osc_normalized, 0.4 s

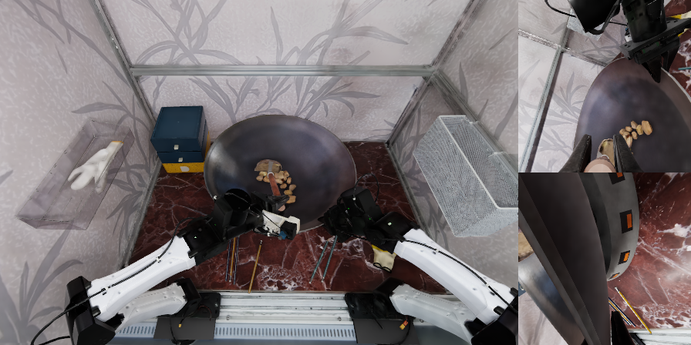R 225 -127 163, 43 47 -78, -71 -36 -61, 6. L 209 8 309, 53 -80 -28, -50 -2 -87, 19. Camera -117 70 881, 60 1 -80, 1 -100 -1

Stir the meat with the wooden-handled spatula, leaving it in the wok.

[-0.003, 0.007, 0.000, 0.009, 0.007, 0.002, 1.00, -0.275, -0.012, 0.283, -0.313, 0.232, 0.035, 1.00]
